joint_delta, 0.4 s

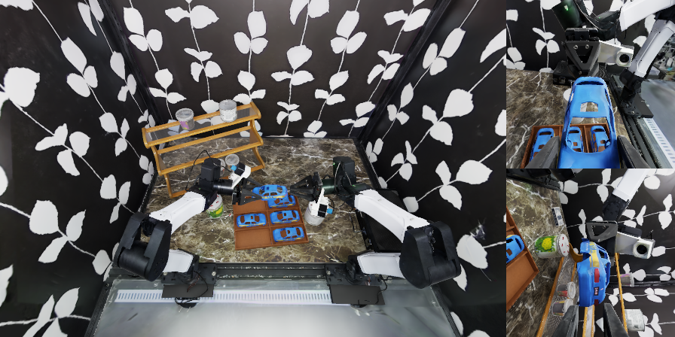R joints 17 74 43 -4 -77 -114, 231 -75 244, -6 99 -13, 16 13 98, 23. L joints -20 77 39 16 74 13, 229 52 235, -8 -99 -10, -99 7 15, 50. Camera -158 75 873, 61 0 -79, 1 -100 1

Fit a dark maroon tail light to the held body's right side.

R473497502459466467501 L500500500501500500457
